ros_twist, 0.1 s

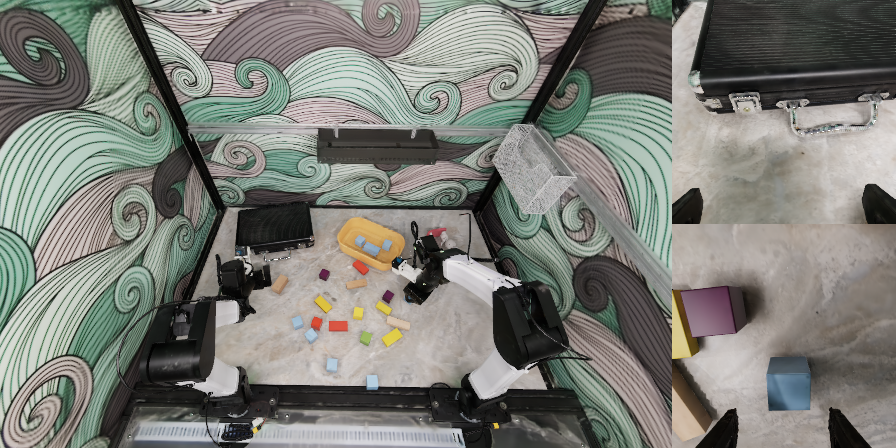R 304 -202 59, 12 14 -98, 74 -67 -1, 53. L 377 335 78, 85 4 -53, 8 -100 5, 93. Camera -116 45 886, 66 1 -76, 2 -100 0

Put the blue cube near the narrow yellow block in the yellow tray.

right_twist: {linear: {x: 0.003, y: 0.000, z: -0.034}, angular: {x: 0.01, y: -0.03, z: -0.02}}
right_gripper: {position: 0.054}
left_twist: {linear: {x: 0.000, y: 0.000, z: 0.000}, angular: {x: 0.00, y: 0.00, z: 0.00}}
left_gripper: {position: 0.093}
